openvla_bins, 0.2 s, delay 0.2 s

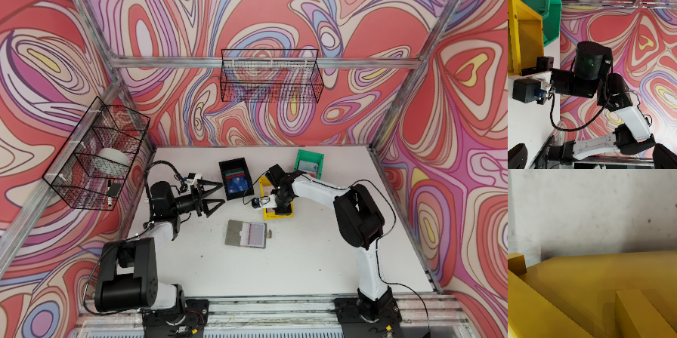R 94 167 975, -15 51 84, -10 -86 50, 0. L -114 85 795, 94 -24 25, 3 -66 -75, 90. Camera 878, 0 -64 -77

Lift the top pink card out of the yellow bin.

127 128 128 128 128 128 0 128 128 128 128 128 128 255
